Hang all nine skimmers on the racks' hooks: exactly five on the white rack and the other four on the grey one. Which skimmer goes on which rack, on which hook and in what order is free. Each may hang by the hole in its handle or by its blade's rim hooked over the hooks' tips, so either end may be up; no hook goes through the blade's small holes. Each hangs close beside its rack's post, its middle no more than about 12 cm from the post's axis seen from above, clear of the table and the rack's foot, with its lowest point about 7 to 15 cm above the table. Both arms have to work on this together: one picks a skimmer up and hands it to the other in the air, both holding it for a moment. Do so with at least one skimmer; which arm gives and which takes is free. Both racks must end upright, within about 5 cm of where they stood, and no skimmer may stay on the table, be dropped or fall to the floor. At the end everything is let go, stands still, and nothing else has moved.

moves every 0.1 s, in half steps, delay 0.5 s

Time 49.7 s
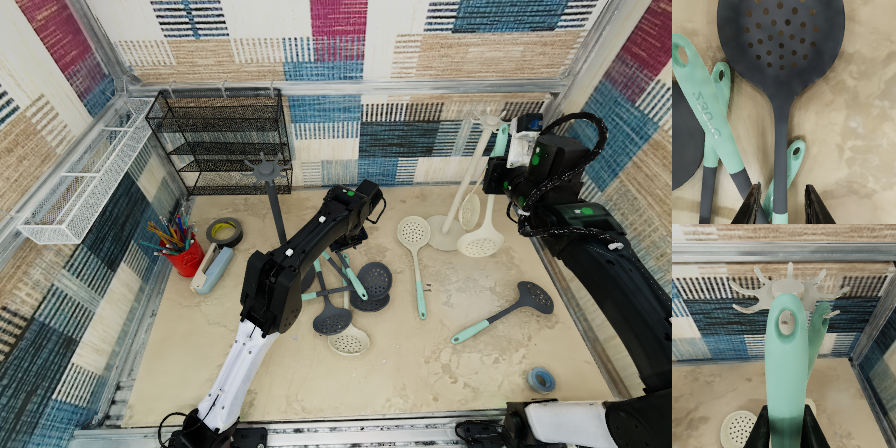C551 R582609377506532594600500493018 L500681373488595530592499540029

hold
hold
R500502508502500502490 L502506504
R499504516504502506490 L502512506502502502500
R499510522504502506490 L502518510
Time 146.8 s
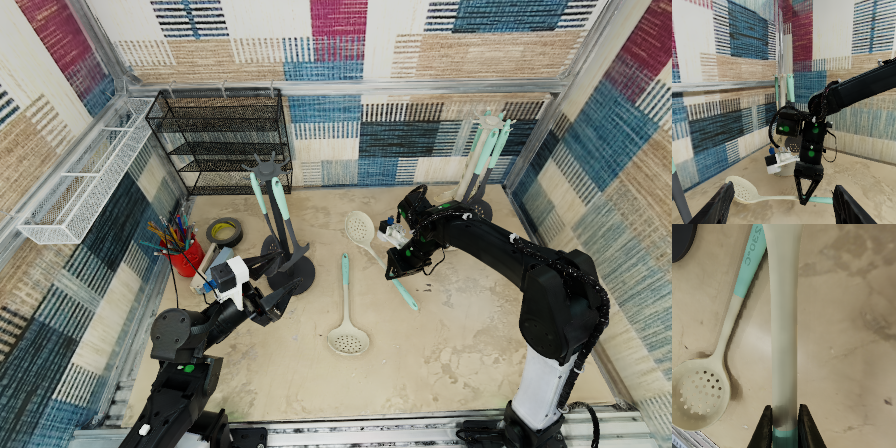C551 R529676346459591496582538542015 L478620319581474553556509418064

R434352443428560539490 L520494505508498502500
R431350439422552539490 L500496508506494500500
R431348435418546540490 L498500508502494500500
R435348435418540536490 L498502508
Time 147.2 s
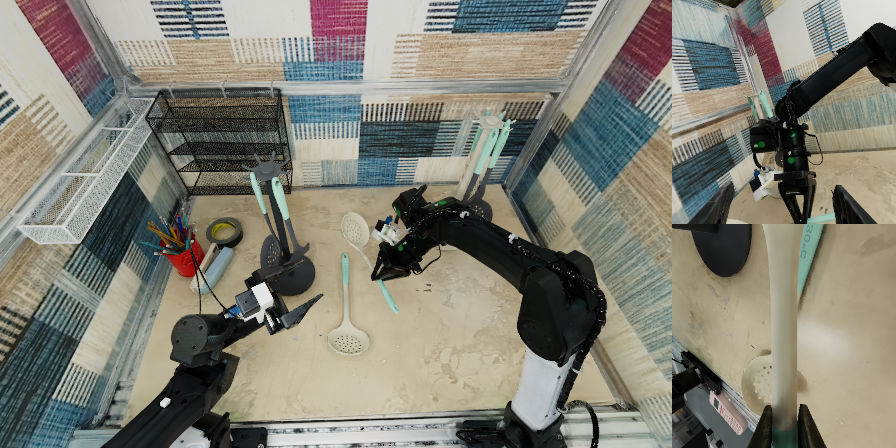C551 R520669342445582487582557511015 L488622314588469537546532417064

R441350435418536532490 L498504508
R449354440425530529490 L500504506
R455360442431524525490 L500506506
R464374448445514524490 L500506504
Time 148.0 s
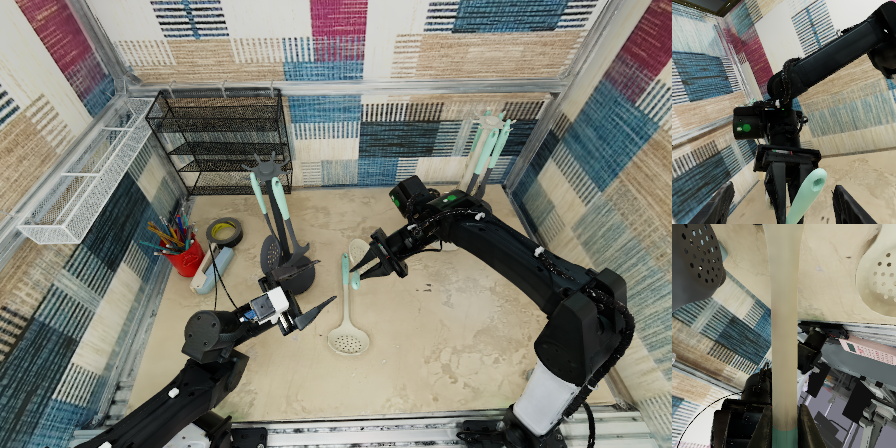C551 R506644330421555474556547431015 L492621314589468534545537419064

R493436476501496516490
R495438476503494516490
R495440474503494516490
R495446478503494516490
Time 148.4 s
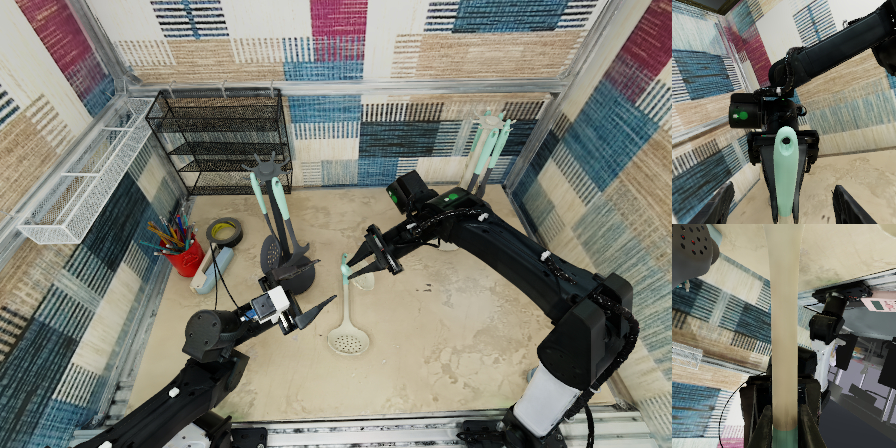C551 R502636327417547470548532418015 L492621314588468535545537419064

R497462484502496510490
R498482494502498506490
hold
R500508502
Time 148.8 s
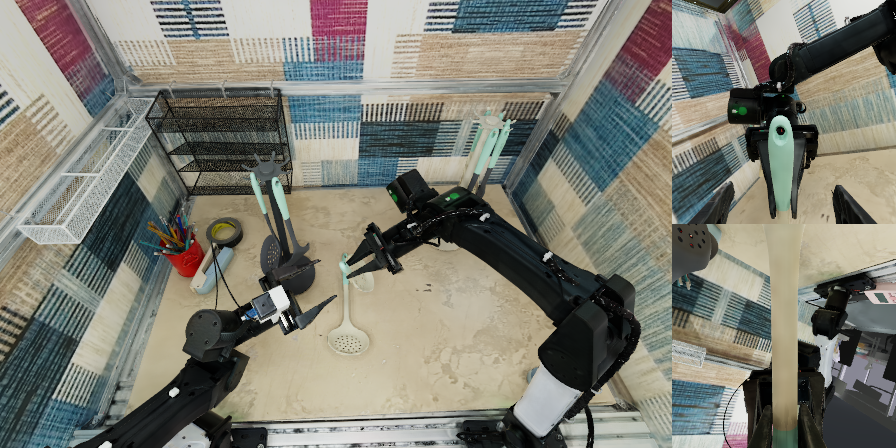C551 R502634326416545469547531417015 L492621314588469535545537418064

R500510502
R500510502
R500510502
R500510500
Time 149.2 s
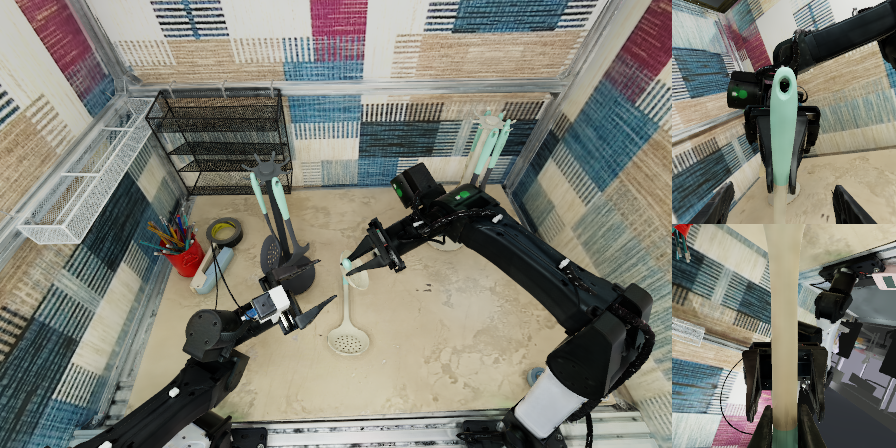C551 R501627323414540468547536419015 L492621314588469535545537418064

R502510500
R502508500
R500506502
hold
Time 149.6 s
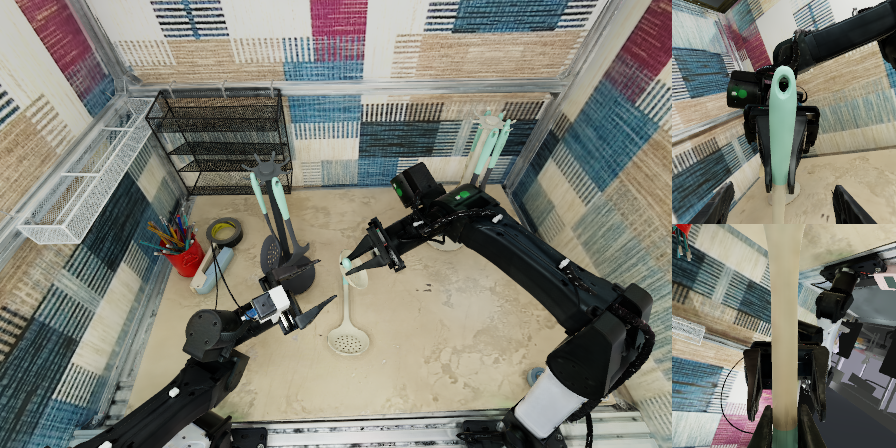C551 R501627323414540468547536419015 L492621314588469535545537418064

hold
hold
hold
hold
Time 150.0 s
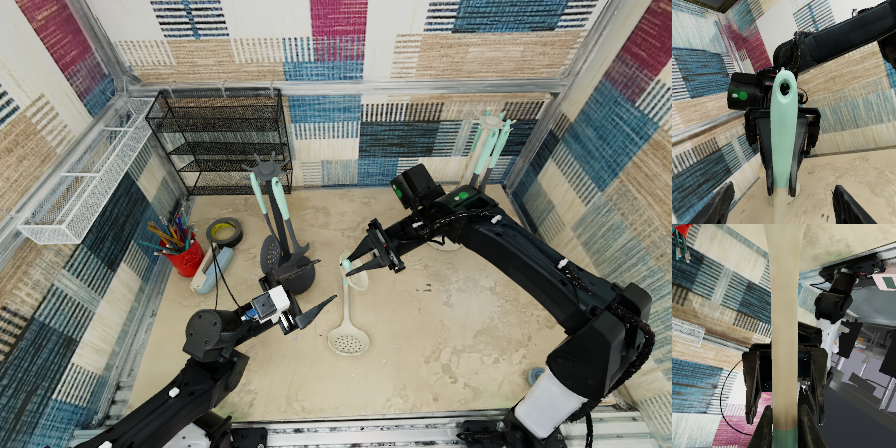C551 R501628323414540468547536419015 L492621314588469535545537419064

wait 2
L504482500510500494500
L508464498521500487500
L524470509519502487500
L533476515515504487500
L525478515510502490500
L522478511508500492500
L520476507508500494500
L526482507506502496500
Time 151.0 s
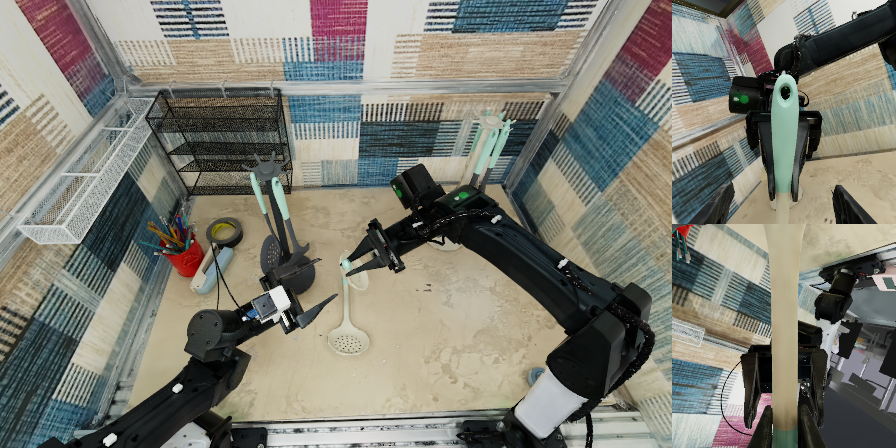C551 R501628323414540468547536419015 L493621315588466534545538419064

L524492511
L518494511
L520488507
L524482503504502498500
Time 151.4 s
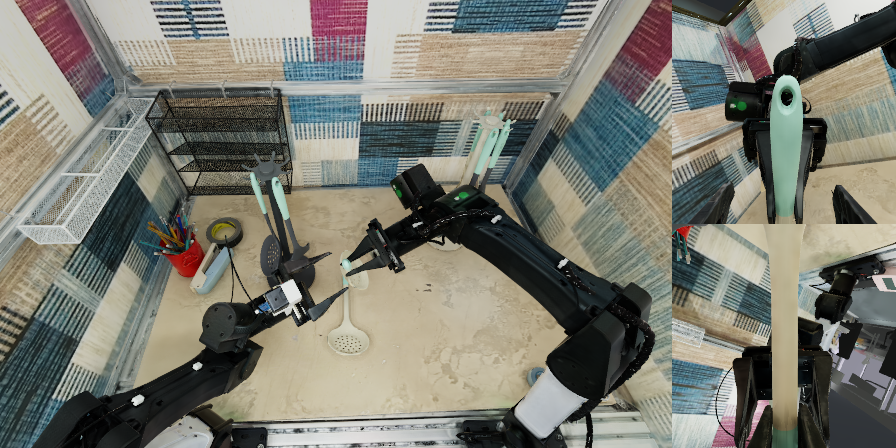C551 R501628323414540468547536419015 L498619317587463531545539420064

L520484501
L514496505
L508504506
L508506506
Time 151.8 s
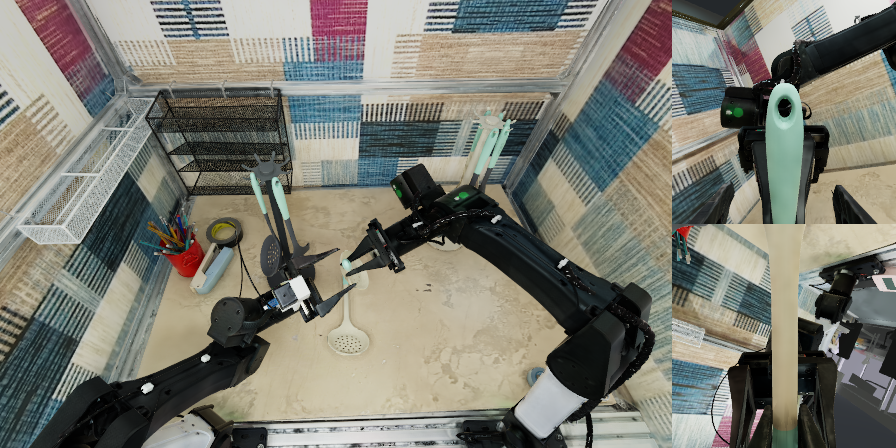C551 R501628323414540468547536419015 L501618318587462530545539420064

L508506506
L508506504
L506504504496502502460
L504500502498502500460
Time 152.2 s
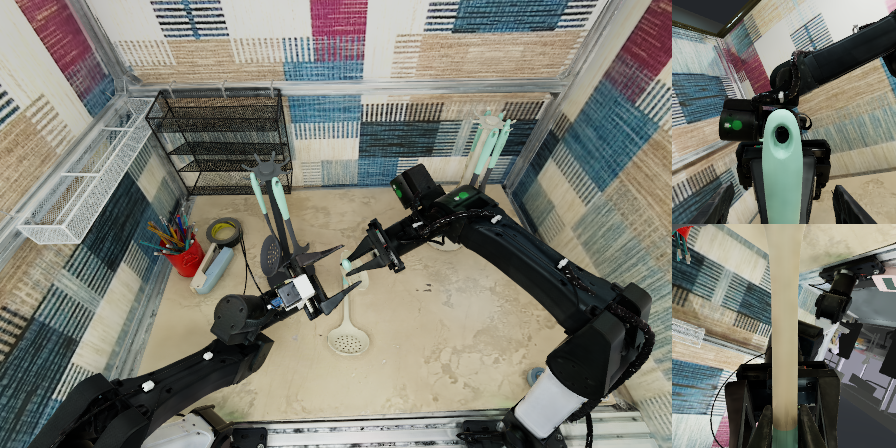C551 R501628323414540468547536419015 L503615318587460529545541421064

L502500502498500500460
L500500500500500500475
L498500500500500500481
L500500500500500500481
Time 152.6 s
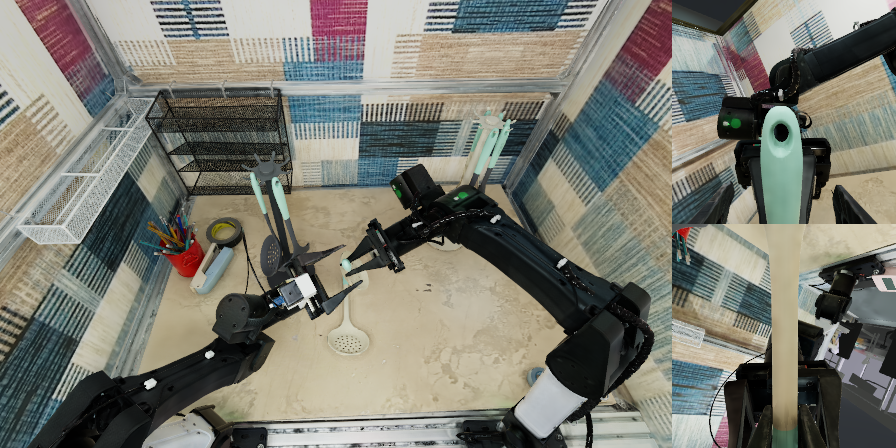C551 R501628323414540468547535419015 L504616318587461529545541420055

L500500500500500500481
hold
hold
hold
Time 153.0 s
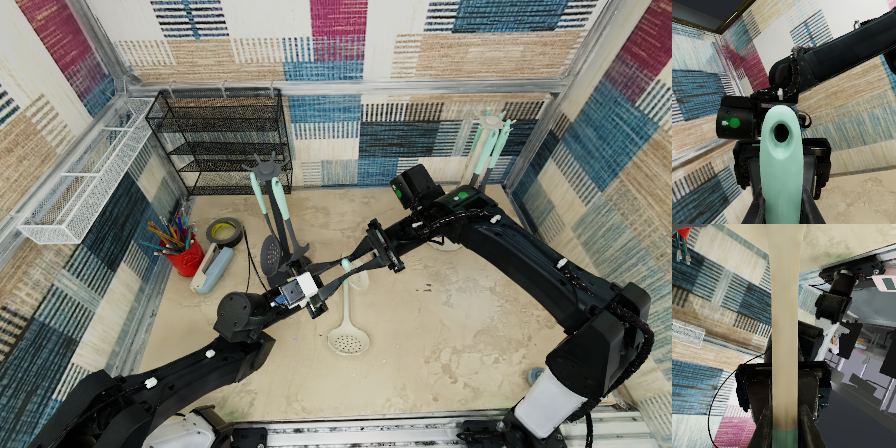C551 R501628323414540468547536419015 L504616319587461529544541420020

hold
R500498498500500500520
R500498498500500502520
R500498498500500502517 L485502485502506498490
L469500471506510496490
R516498491496496498500 L445530474484512497490
R533498485490494496500 L425556481462510498490
R553492488490494494500 L436552495436510495490
R564484497492494492500 L458538506418510490490
R570510537515496481500 L483516513410510488490
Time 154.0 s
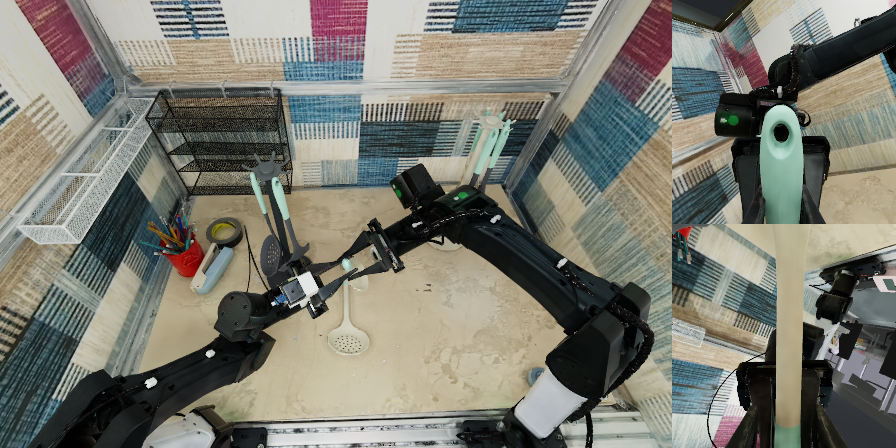C551 R501628324414540469547536419034 L504617319588462529544540419020

R571538567535494468500 L493512518406506490490
R547588578550486452500 L489502530418494494490
R525624577557478440500 L478496535430482499490
R507644568557468434500 L462500540440470507490
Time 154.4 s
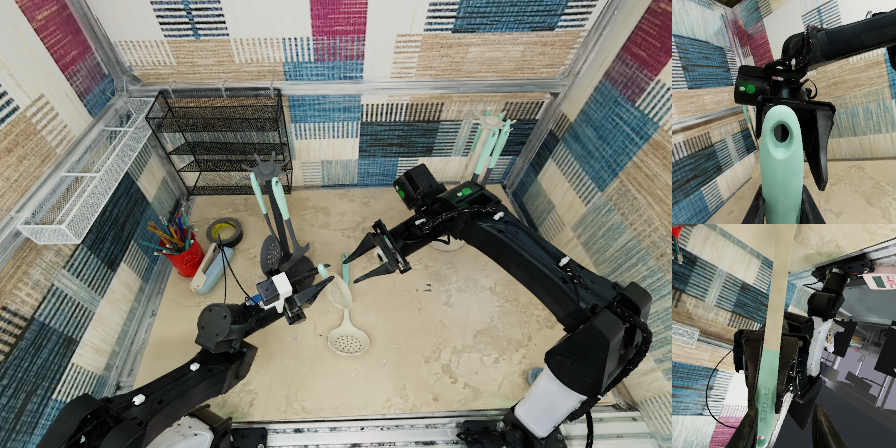C551 R505627323416542466549534420034 L493624319587467536544523413020

R501648564557460432500 L452502544445462514490
R503642570559456435500 L440500543449456518490
R509638576559454435500 L434502537449454520490
R509630578557454436500 L429502527453452526490
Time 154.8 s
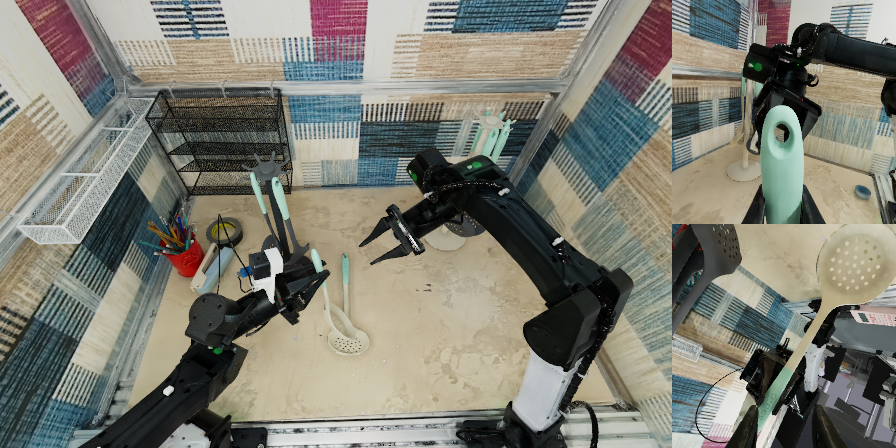C551 R513631334422557474555541427034 L492622321587478545543487411020

R507626576555452438500 L425502519455450530490
R505614566549454442500 L415500512460448542490
R503602562544458448500 L403498510464448552490
R500584550534464459500 L399490510469450561490
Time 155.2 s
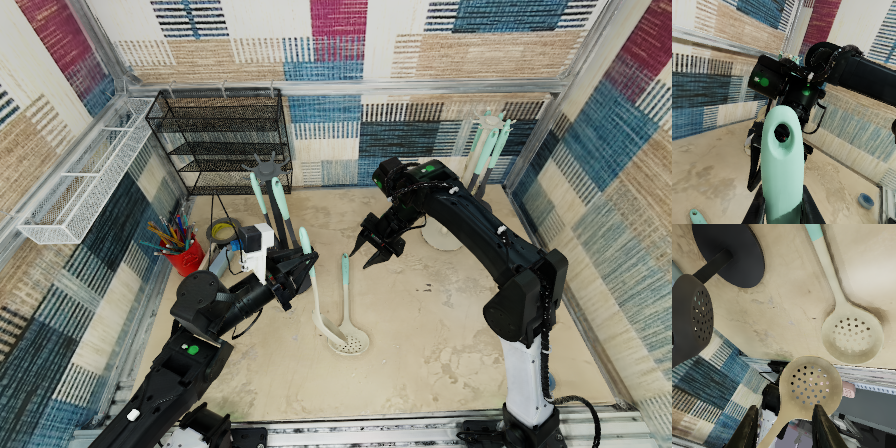C551 R509653344448583480579538451034 L486618326578495562558470425020

R498570540525472467500 L396482507475452567490
R505544528517482477500 L415460522489460558490
R509522518513490485500 L434442535504468546490
R513506513509494488500 L466490547500482534490
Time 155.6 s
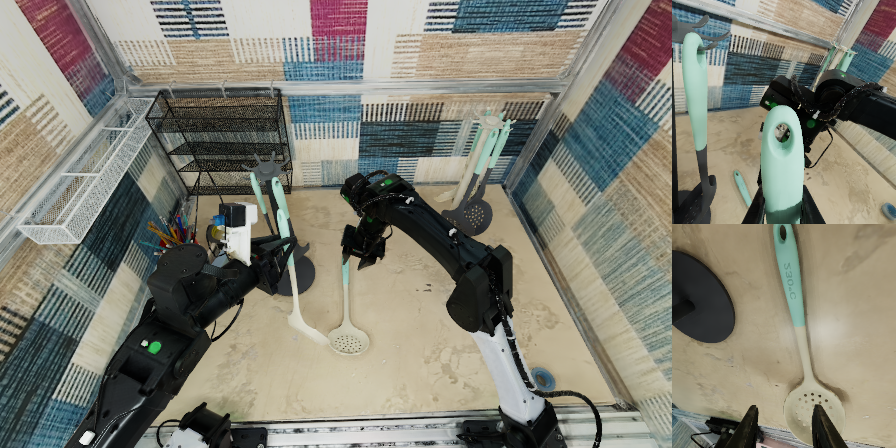C551 R506672353475596491595523479034 L475612330560518578579467447020

R512502511506498492500 L488538550493490524490
R512502507504498492500 L495548532491496516490
R512502507504500494500 L495532518496498508490
R510502504502500494500 L494508508
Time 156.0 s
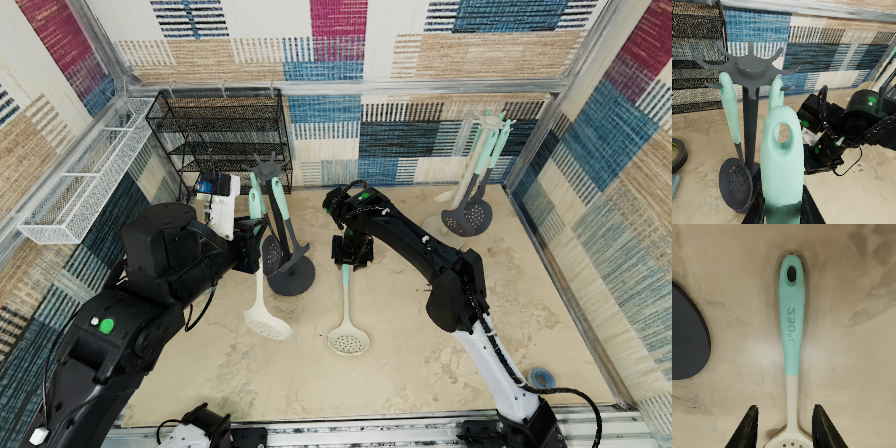C551 R504683357488599499599512495034 L463603333534537587594487469020

R506502502 L496498504
R504502500 L496498504
R502502498 L496498504
R502506496 L498496504
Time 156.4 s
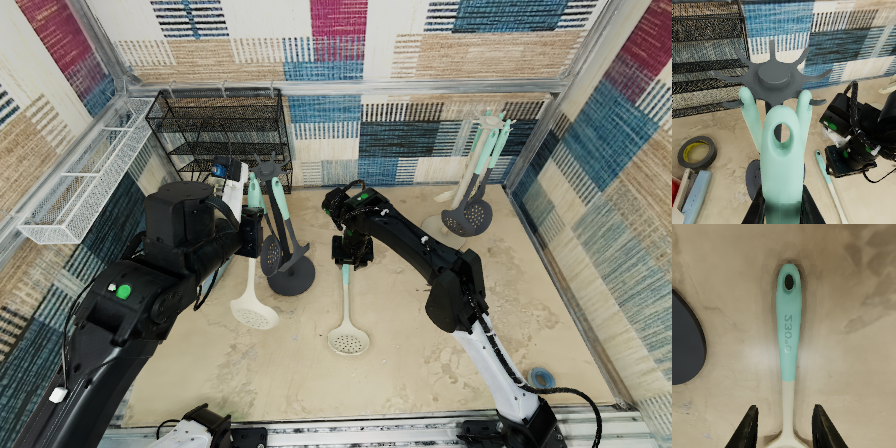C551 R504683358490600501599510497034 L461606340524544586597498474020

R502506496 L500492502506500498490
R500504498 L502488500506500498490
L502492500
L502496500
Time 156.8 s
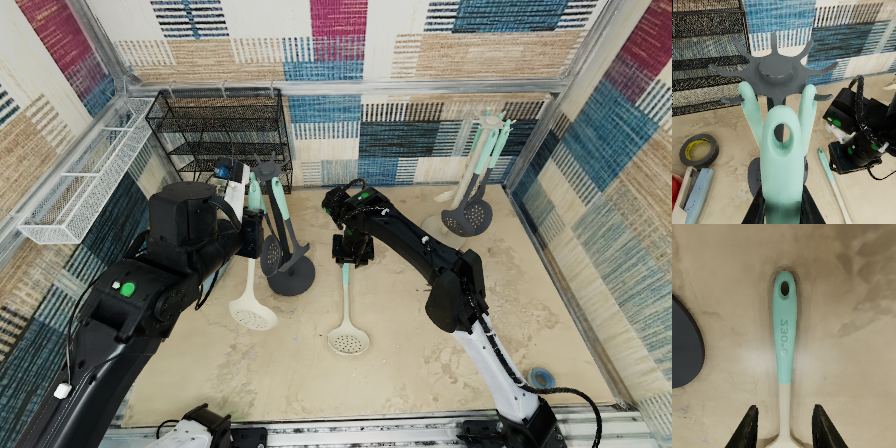C551 R505682359492600503600509497034 L461607340523545586597499475020

hold
hold
hold
hold
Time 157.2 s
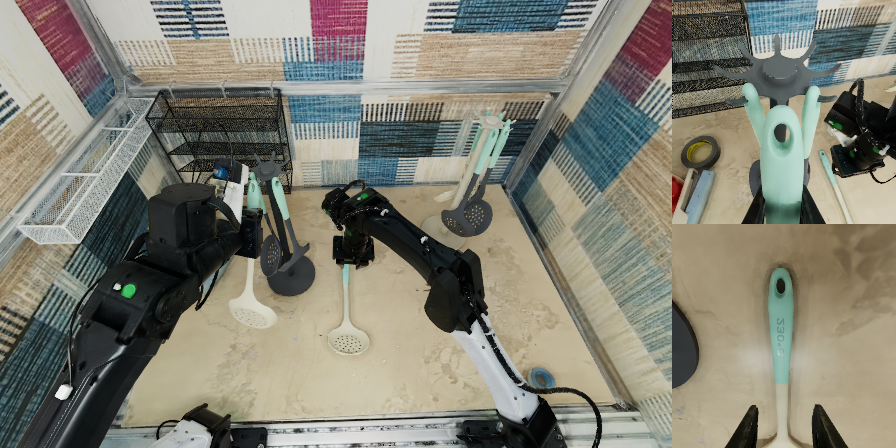C551 R505683358493600502600507497034 L461607340523543587597499475020

R494506508504500502500 L502504508500500500490
R487512513508502504500 L505506516502500498490
R483522515510502504500 L507512520
R483530511512502503500 L511516523
R484530505512502503500 L511516523
R482524503512502503500 L511516523
R486512505512504505500 L509514522
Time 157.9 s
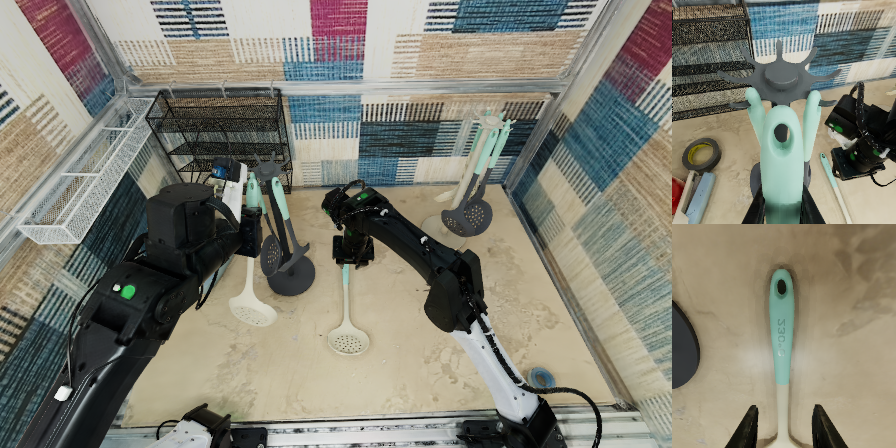C551 R505683359492600503600508497034 L460606341523542588597499476020

R488504509512504507500 L509514524
R494506508508504504500 L515510525502506498490
R498502506508504504500 L521508523504514496490
R498498506506504504500 L515504519508518496490
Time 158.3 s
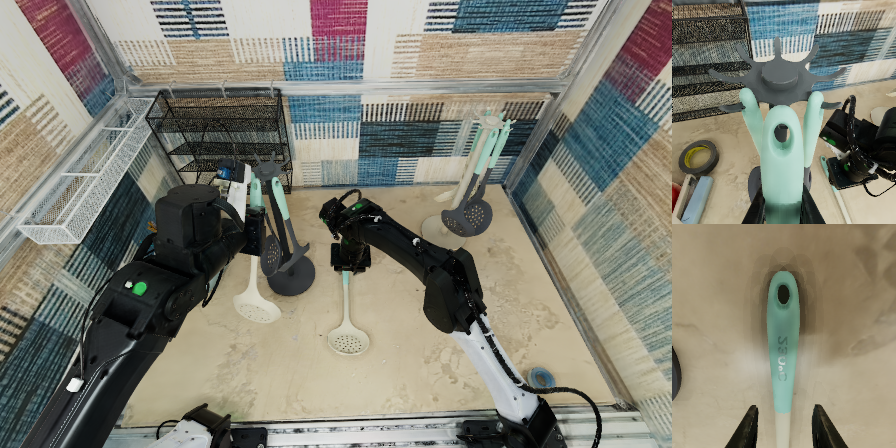C551 R504693358494600502600506498034 L461609343523541588597499476020

R502502500504504502500 L509502514510522496490
L508498510512524495490
L510490504514526495490
L510484500516526493490
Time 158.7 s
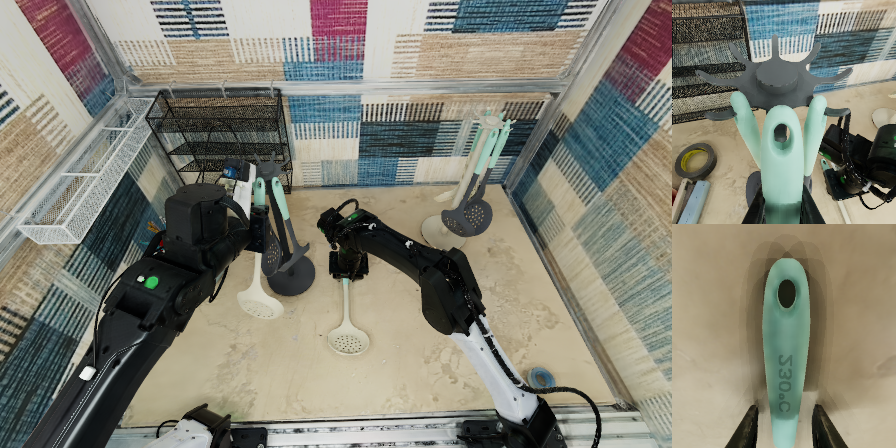C551 R503699358495600503600505498034 L462610346523541588597499475020

L510484500516526493490
L510484500516526493490
L510482502516528495490
L512482501516528493490
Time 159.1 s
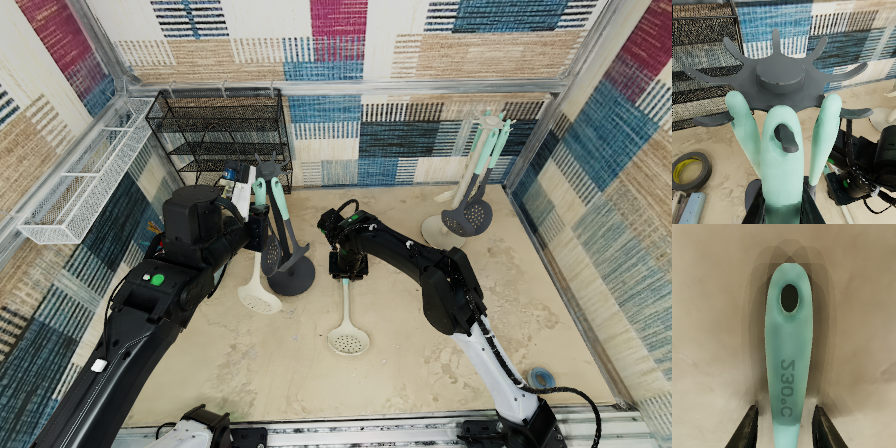C551 R503699358494600504600506498034 L462613349529538588595499469020

L510482500518528493490
L510488500514522495490
L506490500510518496490
L504492500508514496490
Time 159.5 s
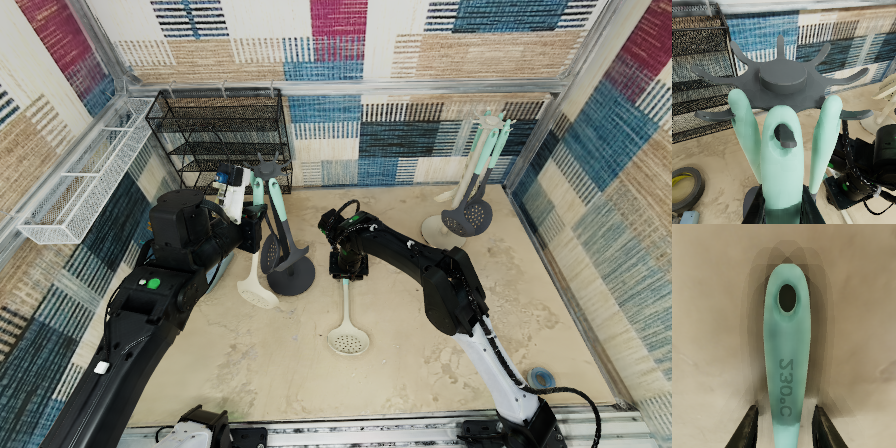C551 R503699358493600505600507497034 L460613350537532587592498461020

L500498502504510496490
L502502502502508498490
R502500500500500498466 L504500500502508498490
R502500500500500498466 L506500500502508498490
